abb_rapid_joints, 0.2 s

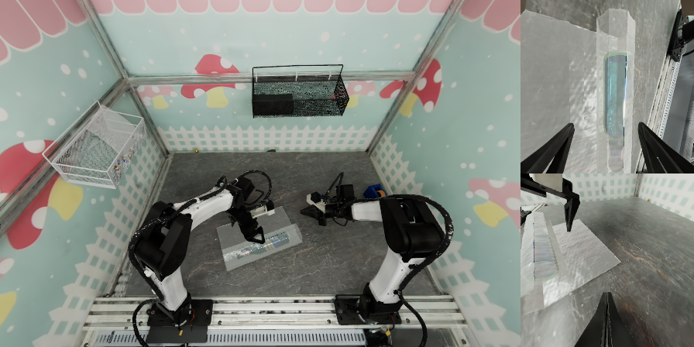R joints 2 110 48 2 -61 -55, 346 -142 43, 19 89 -42, 97 -22 -2, 0. L joints -31 106 72 -52 34 33, 245 53 66, -25 -50 -83, -84 -31 44, 85. Camera -58 45 796, 63 0 -77, -1 -100 0
T_ROB_R: MoveAbsJ [2.0,109.8,47.6,2.5,-61.4,-55.0], vmax, fine, tool0;
T_ROB_R: g_MoveTo 0.0;
T_ROB_L: MoveAbsJ [-31.1,106.4,71.6,-52.4,34.0,33.1], vmax, fine, tool0;
T_ROB_L: g_MoveTo 84.7;

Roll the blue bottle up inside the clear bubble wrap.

T_ROB_L: MoveAbsJ [-31.0,106.4,71.6,-52.7,34.4,33.3], vmax, fine, tool0;
T_ROB_L: g_MoveTo 83.7;
